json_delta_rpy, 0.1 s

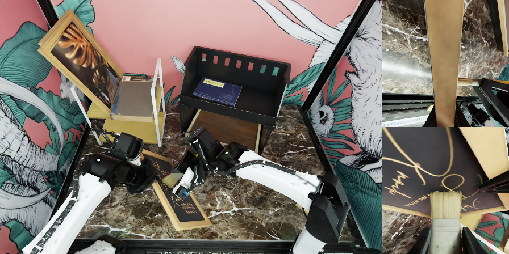R 241 93 180, 11 64 -76, 35 69 64, 37. L 208 173 195, 26 -42 -87, 46 -74 50, 14. Camera -120 52 880, 63 0 -77, 1 -100 0

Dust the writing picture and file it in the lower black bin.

{"right": {"position": {"x": -12.4, "y": -8.1, "z": -1.4}, "grip": 0.00}, "left": {"grip": 0.00}}
